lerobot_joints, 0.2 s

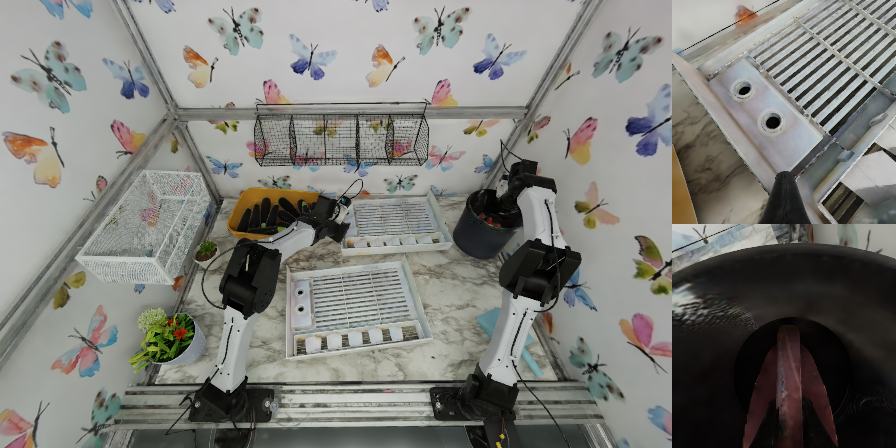R joints -20 137 139 -66 0 0, 526 -499 143, 40 -15 -91, -35 -94 0, 17. L joints -26 131 99 -14 9 8, 528 18 71, 56 -44 -71, -62 -79 0, 0. Camera -53 42 802, 63 0 -77, -1 -100 0
{"right_j1.pos": -19.9, "right_j2.pos": 137.4, "right_j3.pos": 138.8, "right_j4.pos": -66.3, "right_j5.pos": 0.3, "right_j6.pos": -0.2, "right_grip.pos": 17, "left_j1.pos": -25.7, "left_j2.pos": 130.5, "left_j3.pos": 99.0, "left_j4.pos": -13.7, "left_j5.pos": 8.5, "left_j6.pos": 7.7, "left_grip.pos": 0}

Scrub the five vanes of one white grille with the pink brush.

{"right_j1.pos": -20.0, "right_j2.pos": 136.6, "right_j3.pos": 138.3, "right_j4.pos": -66.6, "right_j5.pos": 0.3, "right_j6.pos": -0.2, "right_grip.pos": 0, "left_j1.pos": -25.6, "left_j2.pos": 131.0, "left_j3.pos": 99.2, "left_j4.pos": -15.0, "left_j5.pos": 8.7, "left_j6.pos": 7.6, "left_grip.pos": 0}
